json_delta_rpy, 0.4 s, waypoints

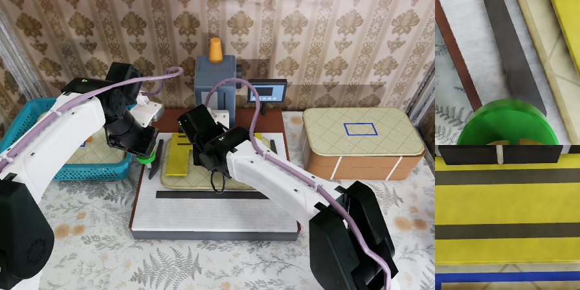R 510 22 103, 67 1 -74, 1 -100 0, 51. L 486 191 139, 31 -12 -94, -35 -94 0, 0. Camera 8 -4 704, 66 3 -75, 2 -100 -2

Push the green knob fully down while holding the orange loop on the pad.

{"right": {"position": {"x": -2.7, "y": -0.7, "z": -5.8}, "rotation": {"roll": -0.3, "pitch": 1.0, "yaw": 0.0}, "grip": 0.44}, "left": {"position": {"x": 12.1, "y": -0.2, "z": -40.4}, "rotation": {"roll": -0.6, "pitch": -1.7, "yaw": 0.0}}}
